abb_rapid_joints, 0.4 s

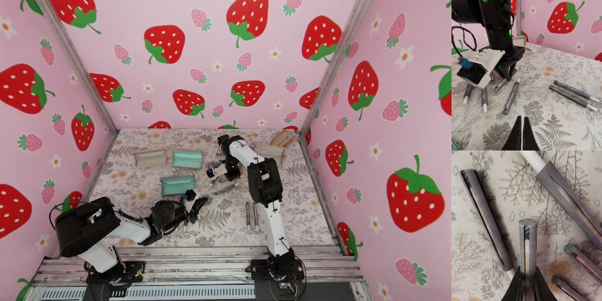R joints 24 131 109 -71 0 -82, 394 -136 38, -5 -1 -100, 97 25 -5, 14. L joints -55 95 21 64 -1 0, 236 -19 116, 59 -79 -18, -80 -60 1, 3. Camera -148 -78 893, 65 -3 -76, -2 -100 3
T_ROB_R: MoveAbsJ [23.8,130.9,109.1,-71.2,-0.2,-82.0], vmax, fine, tool0;
T_ROB_R: g_MoveTo 13.6;
T_ROB_L: MoveAbsJ [-54.7,94.6,20.6,64.2,-0.9,-0.2], vmax, fine, tool0;
T_ROB_L: g_MoveTo 3.3;

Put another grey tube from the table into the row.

T_ROB_R: MoveAbsJ [23.7,128.8,111.6,-74.3,-1.5,-60.3], vmax, fine, tool0;
T_ROB_R: g_MoveTo 0.0;
T_ROB_L: MoveAbsJ [-53.2,94.0,20.5,63.6,-0.2,-0.1], vmax, fine, tool0;
